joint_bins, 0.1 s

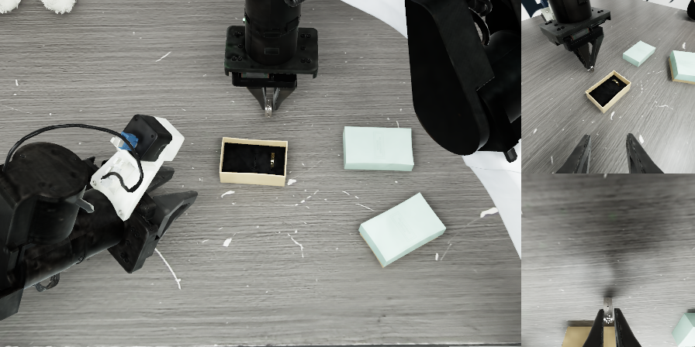R joints 39 140 120 -75 -4 41, 346 -10 29, -11 -1 -99, -3 -100 1, 12. L joints -46 53 7 19 0 0, 195 92 89, 59 -64 -49, -74 -67 0, 31. Camera -122 14 733, 46 -2 -89, 0 -100 2

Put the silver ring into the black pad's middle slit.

128 128 128 128 128 128 5 128 128 128 128 128 128 90
